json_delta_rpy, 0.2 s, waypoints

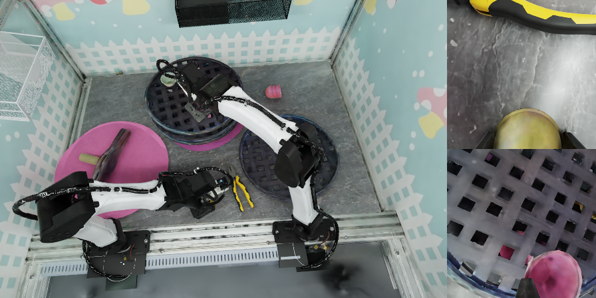R 383 5 204, 52 15 -84, 59 -78 22, 1. L 116 10 14, 15 -35 -92, -93 -38 0, 57. Camera -139 -50 899, 46 -1 -89, -6 -100 -2

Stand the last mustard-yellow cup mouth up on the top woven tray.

{"right": {"position": {"x": 8.7, "y": 26.1, "z": -18.2}, "rotation": {"roll": -7.1, "pitch": -3.9, "yaw": 1.7}, "grip": 0.00}, "left": {"position": {"x": -4.5, "y": 13.1, "z": -3.8}, "rotation": {"roll": 3.4, "pitch": 1.4, "yaw": 0.0}, "grip": 0.49}}
